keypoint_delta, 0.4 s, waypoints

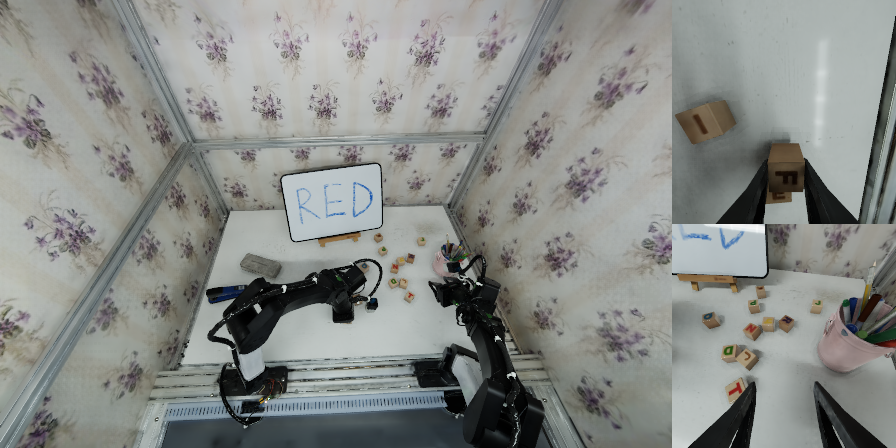R 360 794 419, -27 51 82, 95 1 30, 53. L 38 866 322, 23 97 -4, 2 -5 -100, 29. Camera 910, 0 76 66, 100 0 0

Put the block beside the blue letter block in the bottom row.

R498499500507502502499502498 L500509505502502539502498481
